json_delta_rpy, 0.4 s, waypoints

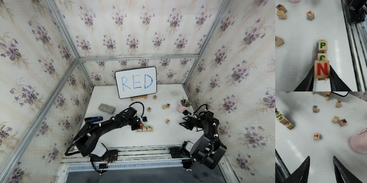R 206 -324 119, 49 51 -70, 71 -70 -1, 51. L 192 11 88, 1 -67 -74, -100 -2 1, 29. Camera -141 53 910, 66 -2 -76, -4 -100 0

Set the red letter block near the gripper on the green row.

{"right": {"position": {"x": -0.6, "y": -0.1, "z": -0.6}, "rotation": {"roll": -0.2, "pitch": 0.2, "yaw": -0.4}, "grip": 0.57}, "left": {"position": {"x": -2.7, "y": -2.6, "z": 8.1}, "rotation": {"roll": -2.1, "pitch": 0.2, "yaw": -1.0}, "grip": 0.00}}
